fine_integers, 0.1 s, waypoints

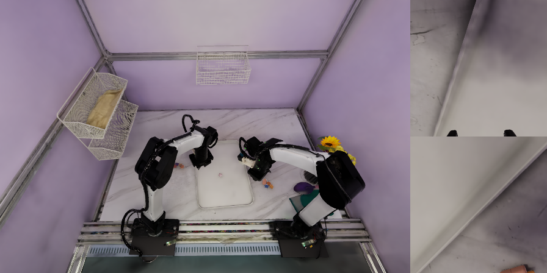R 222 -153 54, -3 -2 -100, 73 -68 -1, 18. L 277 115 56, -4 3 -100, 44 -90 -4, 29. Camera -154 78 861, 61 2 -79, 2 -100 -1
22151,-15286,5385,28739,12572,-465,1828,27726,11515,5645,-30248,-7000,567,2866

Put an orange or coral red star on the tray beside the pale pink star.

24289,-10928,6253,28942,12220,-187,1452,28922,16003,5927,-30305,-7795,199,2876
